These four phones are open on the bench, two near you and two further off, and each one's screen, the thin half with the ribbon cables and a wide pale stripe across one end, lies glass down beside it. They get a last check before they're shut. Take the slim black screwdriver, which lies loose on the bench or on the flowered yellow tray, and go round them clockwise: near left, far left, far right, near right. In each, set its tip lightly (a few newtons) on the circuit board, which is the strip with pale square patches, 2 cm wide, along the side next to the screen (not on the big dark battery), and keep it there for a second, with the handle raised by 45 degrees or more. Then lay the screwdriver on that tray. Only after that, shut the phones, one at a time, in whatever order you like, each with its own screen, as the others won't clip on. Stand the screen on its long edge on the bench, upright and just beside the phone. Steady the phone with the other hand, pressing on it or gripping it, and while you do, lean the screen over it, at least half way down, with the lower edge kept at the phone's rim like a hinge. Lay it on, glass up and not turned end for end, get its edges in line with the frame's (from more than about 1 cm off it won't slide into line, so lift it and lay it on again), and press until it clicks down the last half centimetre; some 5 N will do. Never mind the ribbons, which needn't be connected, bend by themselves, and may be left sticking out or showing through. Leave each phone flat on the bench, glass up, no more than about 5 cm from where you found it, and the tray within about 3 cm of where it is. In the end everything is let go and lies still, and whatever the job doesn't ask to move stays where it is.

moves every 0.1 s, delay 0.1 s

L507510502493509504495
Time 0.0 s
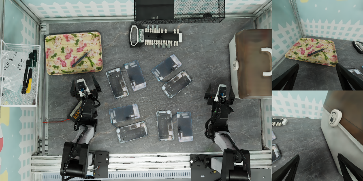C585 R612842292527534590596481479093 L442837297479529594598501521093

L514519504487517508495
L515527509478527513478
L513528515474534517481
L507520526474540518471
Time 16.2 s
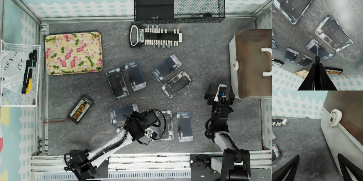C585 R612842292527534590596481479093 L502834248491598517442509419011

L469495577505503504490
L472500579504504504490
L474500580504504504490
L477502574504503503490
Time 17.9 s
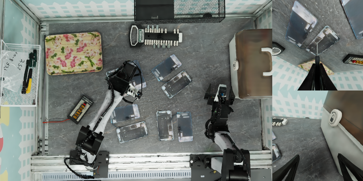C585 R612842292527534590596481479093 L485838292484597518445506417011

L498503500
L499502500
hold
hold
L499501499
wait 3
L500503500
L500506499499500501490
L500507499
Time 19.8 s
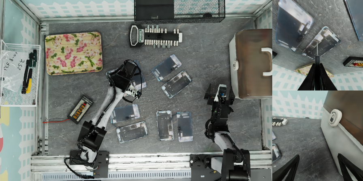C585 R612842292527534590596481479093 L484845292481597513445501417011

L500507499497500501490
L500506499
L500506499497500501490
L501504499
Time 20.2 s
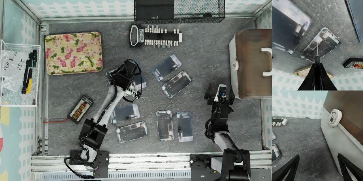C585 R612842292527534590596481479093 L484848291480597511445498417011

L500506499
L500500500500500500490
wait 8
L500501500
hold
hold
L498490496
L496478492501500499490
L500461499505500497490
L505443505510500496490
L530441516517504493490
L553447523522508490490
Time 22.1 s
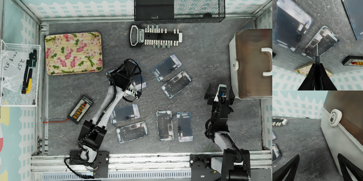C585 R612842292527534590596481479093 L484842293481597514445501417011

L573464519522512490490
L586475517522514490490
L589480519521514489490
L589485522521513489490
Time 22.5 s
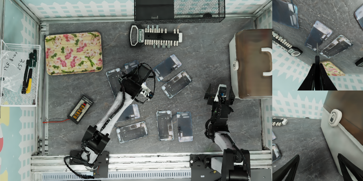C585 R612842292527534590596481479093 L505833296492594533434520428011

L587486523520513488490
L588484522521513487490
L587483520520513487490
L586482518519513487490
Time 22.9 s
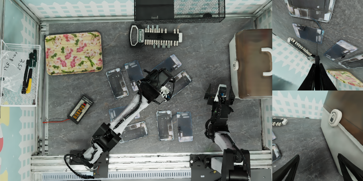C585 R612842292527534590596481479093 L531835300506588547426536443011

L573489514515511489490
L560495510512509491490
L538504506507506495490
L523509504504503498490
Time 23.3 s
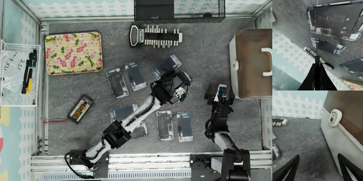C585 R612842292527534590596481479093 L550838302517582555423546456011

L514508502502502499490
L511505501502501499490
L512496502503501497490
L512491502503501497490
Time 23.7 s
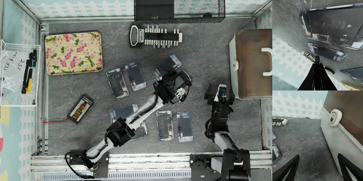C585 R612842292527534590596481479093 L552845302515584553421542456011

L512489502504501496490
L512488502504501496490
L511488501504501496490
L511488501503501496490
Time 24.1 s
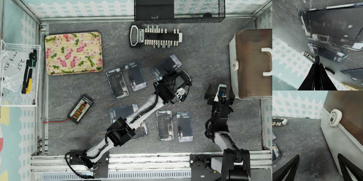C585 R612842292527534590596481479093 L552845303515583553421542456011

L510489500503501497490
L508490501502501497490
L505492501
L502495501
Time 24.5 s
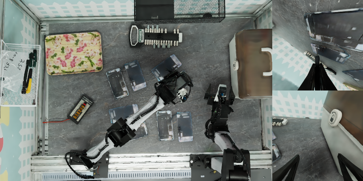C585 R612842292527534590596481479093 L554843302518582555421545458011

L500497501
L500498501
L500498500
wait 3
L499502500
L499505500500500501490
L499506500
L498510499499500502490
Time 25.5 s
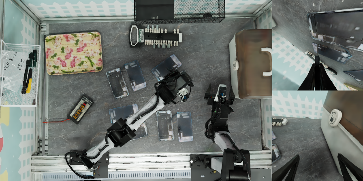C585 R612842292527534590596481479093 L555843303519581555422546458011

L498513499498500502490
L498515498498500503490
L498518498497500503490
L498521498497500504490
L497522498497500504490
L497521498497500504490
L497520498497500503490
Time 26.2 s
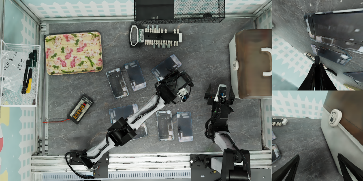C585 R612842292527534590596481479093 L555845303518582555421545458011

L497520498497500504490
L497522497497500504490
L497523497497500504490
L496521497497500504490
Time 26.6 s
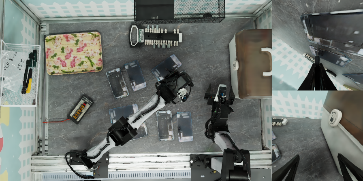C585 R612842292527534590596481479093 L555848303517583554421544457011

L496521497497500504490
L496524497497500504490
L495526497496500505490
L495529496496500505490
L494532496495500506490
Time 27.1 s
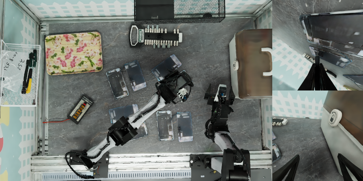C585 R612842292527534590596481479093 L555848303517582554421544458011

L500500500500500500490
L500500500
hold
hold
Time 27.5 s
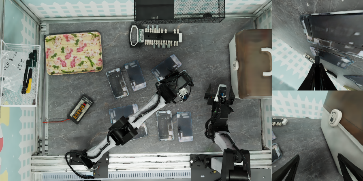C585 R612842292527534590596481479093 L556848303517582554421545458011

L499502499
L498503499
L499503499
L492517493496500505490
L486531487492501509490
L486532487492501509490
L487532488492501509490
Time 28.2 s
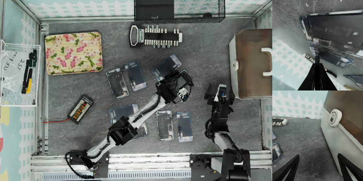C585 R612842292527534590596481479093 L555848303517582554421544458011

L487533488492500509490
L486535489492500510490
L487533489493500509490
L487532489493500509490
L487530489493500509490
L487529489493501508490
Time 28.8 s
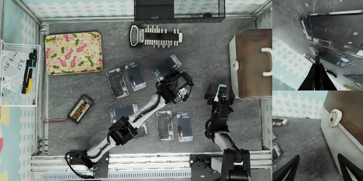C585 R612842292527534590596481479093 L555848303517583554421544458011

L487530489493501508490
L487531489493501509490
L487530488493500509490
L487529489493500508490
L489523491495500507490
L491518493496500505490
L494502496499500502490
L497486498501500499490
L493474494500499500490
L488462490498499501490
L492447484497495496490
L498434481496491490490
L497446457490487488490
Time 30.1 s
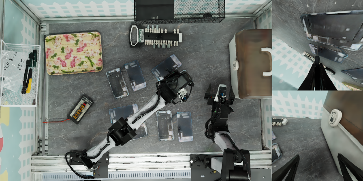C585 R612842292527534590596481479093 L554842302515584552421542455011

L493465432483486490490
L486487411477485495490
L483498404474484497490
L479503406474481500490
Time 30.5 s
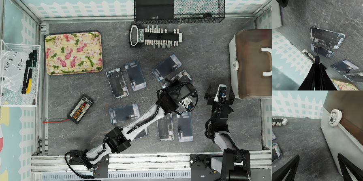C585 R612842292527534590596481479093 L554830284517588544431542441011

L475504408475479501490
L476501410477478503490
L478499409478478504490
L482499419482482505490
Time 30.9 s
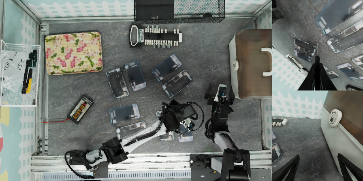C585 R612842292527534590596481479093 L550832256509596526441526424011

L482503428484486506490
L480512451488490509490
L479519468491493510490
L479520482493495510490
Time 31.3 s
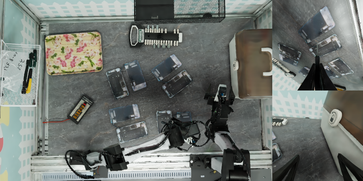C585 R612842292527534590596481479093 L548834236503599514447514416011

L480522489494496511490
L484516492495497508490
L486514493496498507490
L487512493496499507490
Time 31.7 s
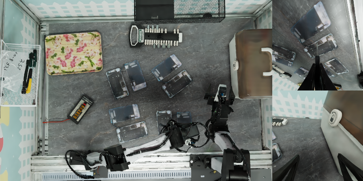C585 R612842292527534590596481479093 L546837234498599512449509415011

L489511494497499506490
L489510494497499506490
L489510495497498506490
L490509495497499505490
L492507496498499504490
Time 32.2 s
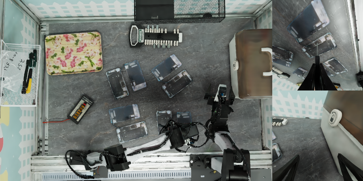C585 R612842292527534590596481479093 L544839234495599510449507414011

L496503497
hold
hold
hold
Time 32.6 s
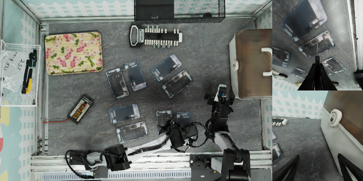C585 R612842292527534590596481479093 L543840233492599509450504414011

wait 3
L500502501
L500505500499500501490
L500506500
L500508500499500502490
L500509500
L500508500499500502490
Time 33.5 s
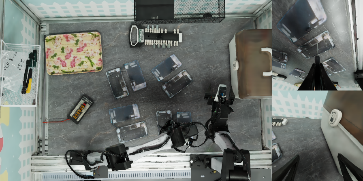C585 R612842292527534590596481479093 L543842233491599508450502414011

L500508500499501502490
L500509499499501503490
L500508499
L500507500500500502490
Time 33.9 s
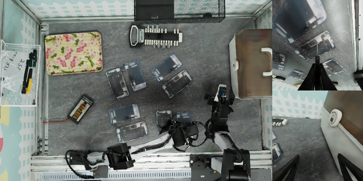C585 R612842292527534590596481479093 L542845233488599507450500414011

L500506500500500502490
L500506500
L499507501499500502490
L499506501
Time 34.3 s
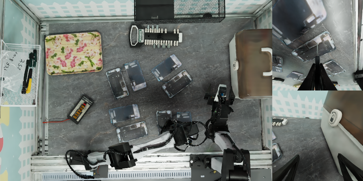C585 R612842292527534590596481479093 L542848232485599506450498413011

L499507500499500502490
L499508500499501502490
L498511499499501503490
L498514499499501504490
L500500500500500500490
hold
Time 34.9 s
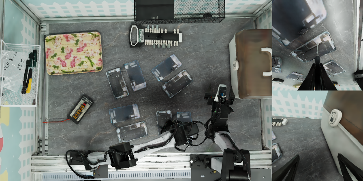C585 R612842292527534590596481479093 L542848232484599506450497414011

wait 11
L500500500
L501499500
L494482498
L488465496500500499490
L502451506502497488490
L520439516504495476490
L503447538504486471490
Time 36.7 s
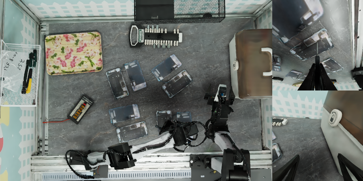C585 R612842292527534590596481479093 L541844232486599505450497413011

L478463555503479472490
L453480565501474475490
L450487569502473476490
L457488567504475474490
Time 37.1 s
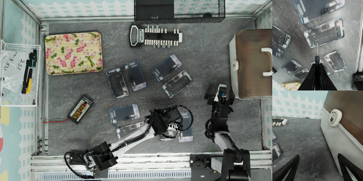C585 R612842292527534590596481479093 L528837248504600504473505404011

L461487567506476473490
L461486568509477473490
L459484571511477473490
L458483572513478474490
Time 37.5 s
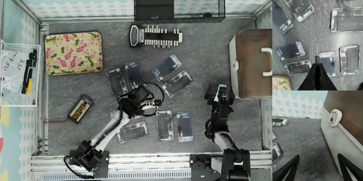C585 R612842292527534590596481479093 L508839268521597508507507401011

L457482574515479475490
L456481574517480477490
L455480575519480478490
L453481576520479479490
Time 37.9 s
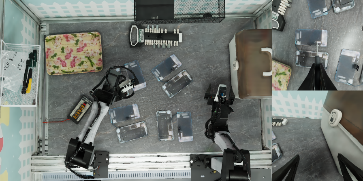C585 R612842292527534590596481479093 L488840288534591524538510408011

L451484576519479480490
L448489576519479482490
L447488576519479483490
L445484577521479485490
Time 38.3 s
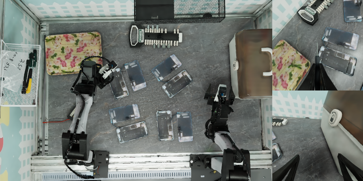C585 R612842292527534590596481479093 L469842308539581543562511423011

L444479579523479486490
L448480573522481489490
L453485564520484491490
L467494546514489494490
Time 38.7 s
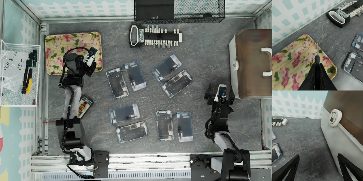C585 R612842292527534590596481479093 L451846326535572560580510441011

L477501532509493496490
L489506518505497497490
L495508511503499498490
L497507508503500498490
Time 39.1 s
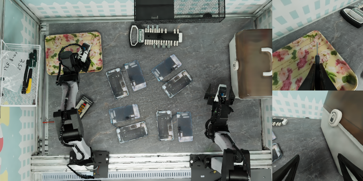C585 R612842292527534590596481479093 L444853331533571562585506448011

L498507506503500499490
L498501507504500499490
L497497508504500499490
L497492510506500500490
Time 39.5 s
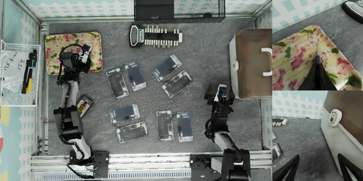C585 R612842292527534590596481479093 L445858330533573560585504448011

L497490511506500500490
L497490511506500500490
L496490510506500500490
L497491509505500500490
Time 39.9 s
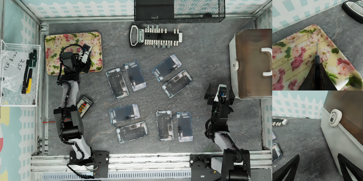C585 R612842292527534590596481479093 L445858331534572561585504448011

L497492508504500500490
L499494506
L499496504
L499496503
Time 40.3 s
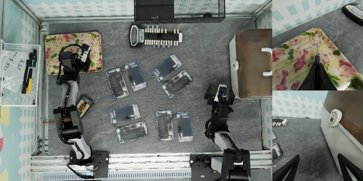C585 R612842292527534590596481479093 L444857332534570563585505448011

L500497502
L500498501
hold
hold
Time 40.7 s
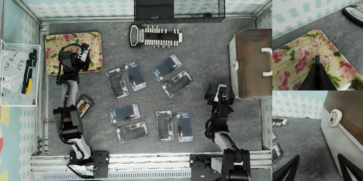C585 R612842292527534590596481479093 L444856333534569564585506448011

hold
L500504499
L500506498498500500490
L500507498
L500509498
L500510497498500500490
L500510498
L501511497497500500490
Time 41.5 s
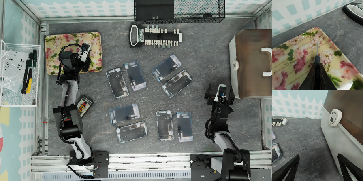C585 R612842292527534590596481479093 L444858333534570563585505448011

L500512497
L500511497
L500512496497500500490
L501515495496500499490
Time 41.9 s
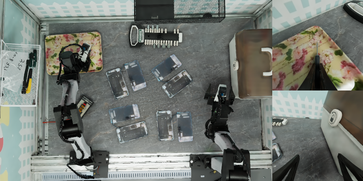C585 R612842292527534590596481479093 L444859333534571562585504448011

L500500500500500500490
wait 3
L500501499500500500516
L500500499500500500516
L500500499500500500514
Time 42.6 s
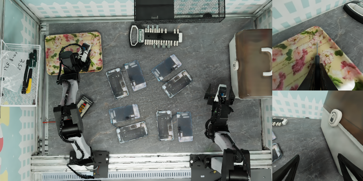C585 R612842292527534590596481479093 L444859333534570562585504448019

hold
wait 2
R494510492495501504500 L500492498
R489520484489503508500 L500483497501500500500
R470521475486501513500 L500468493498498499500
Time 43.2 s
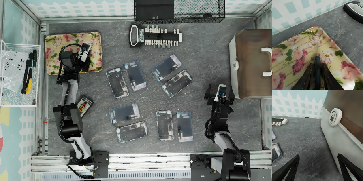C585 R612844291527536589596482479093 L444859333534570562585504448026

R453519467485500517500 L501454490496496497500
R441515460484498518500 L510445479487488489500
R440517454482498518500 L519445470480480482500
R447519445480499515500 L535459451469473476516
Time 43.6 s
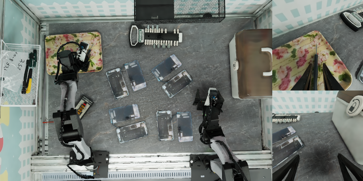C585 R593845284513547587599497488093 L444849330535572561588497453026

R454520439478501513500 L548475436461469474516
R464517432479502510500 L555484427456466475510
R471515428479502508500 L554487423454463479500
R483511425481503505500 L549487422453459484500
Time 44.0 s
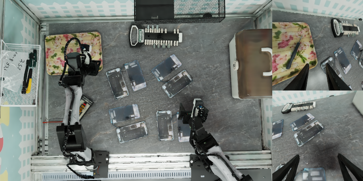C585 R572848267495562578599511497093 L459838316540579546592464483042

R493509424483503503500 L546486422454457489500
R498506433487501501500 L545483424457456495500
R499504444490498500500 L543481425459456500500
R508511463493499495500 L540480427462455506500
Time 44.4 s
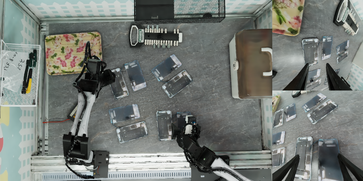C585 R561850244482571568598520505093 L478834295539589523583455532043

R514517478495501491500 L537480428464455510500
R520521490496503488500 L533481427468455514500
R522524493497503487500 L530483427470455518500
R520520495498503489500 L529486433475462519500
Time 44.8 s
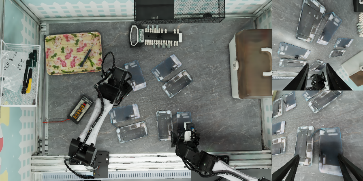C585 R561854236482576562598518506093 L497827277531595507566473571043

R516513497500502492500 L529488441479469520500
R512505499501502494500 L519496457484479517500
R511504500501501495500 L510500470489487514500
R510504500501501495500 L495502480492492512500
